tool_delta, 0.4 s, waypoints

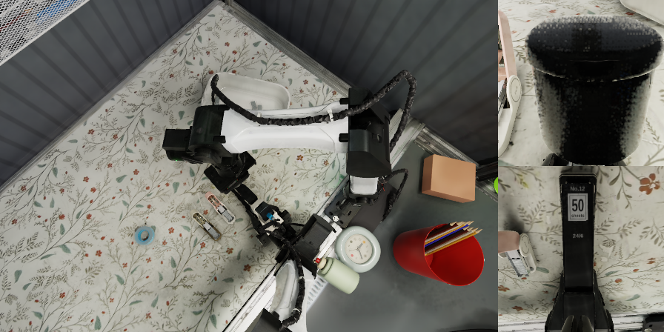R -26 647 145, 16 97 -17, 75 -1 66, 0. L 20 748 91, -61 41 68, 75 1 66, 38. Camera 760, 0 96 27, 100 0 0

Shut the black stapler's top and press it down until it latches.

R484498536501495500500 L471494503499488508490
